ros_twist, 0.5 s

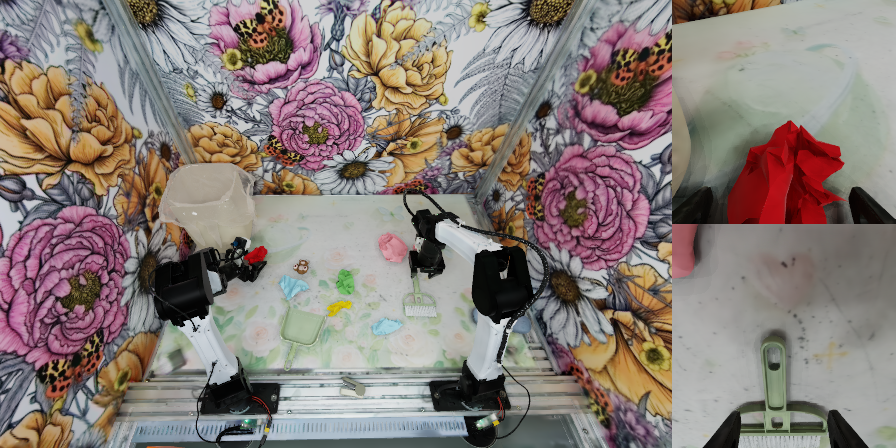R 339 -233 51, -9 0 -100, -5 -100 0, 53. L 434 342 18, 74 -51 -43, -56 -83 3, 88. Camera -125 56 884, 64 -1 -77, -1 -100 0

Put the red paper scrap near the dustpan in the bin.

right_twist: {linear: {x: 0.000, y: 0.000, z: 0.000}, angular: {x: 0.00, y: 0.00, z: 0.00}}
right_gripper: {position: 0.052}
left_twist: {linear: {x: 0.000, y: 0.000, z: 0.001}, angular: {x: 0.00, y: 0.00, z: 0.00}}
left_gripper: {position: 0.047}
